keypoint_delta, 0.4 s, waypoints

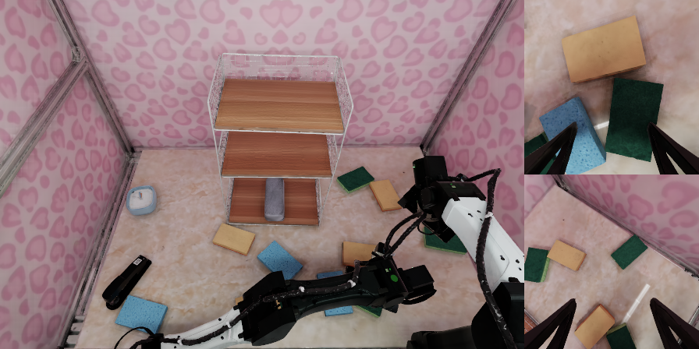R 437 707 435, 42 85 33, 60 2 -80, 94. L 271 840 297, 9 92 39, 93 6 -36, 93. Camera 885, -1 77 64, 100 1 0

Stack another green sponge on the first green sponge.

R534525520520514475471512448 L483482509490502522473494494
